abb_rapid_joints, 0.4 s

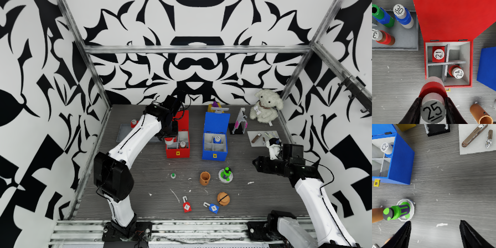R joints -8 53 41 -44 -18 2, 251 -284 141, 56 23 -79, 3 -97 -26, 62. L joints -26 103 101 -68 -9 -27, 372 145 199, 35 -2 -94, 2 -100 3, 29. Camera -128 72 892, 63 -1 -78, -1 -100 1
T_ROB_R: MoveAbsJ [-7.6,53.0,40.9,-44.4,-17.6,2.1], vmax, fine, tool0;
T_ROB_R: g_MoveTo 61.9;
T_ROB_L: MoveAbsJ [-26.4,102.7,101.0,-67.7,-8.9,-27.4], vmax, fine, tool0;
T_ROB_L: g_MoveTo 28.8;

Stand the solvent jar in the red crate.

T_ROB_R: g_MoveTo 62.0;
T_ROB_L: MoveAbsJ [-27.5,104.1,98.8,-64.5,-11.3,-29.7], vmax, fine, tool0;
T_ROB_L: g_MoveTo 23.1;
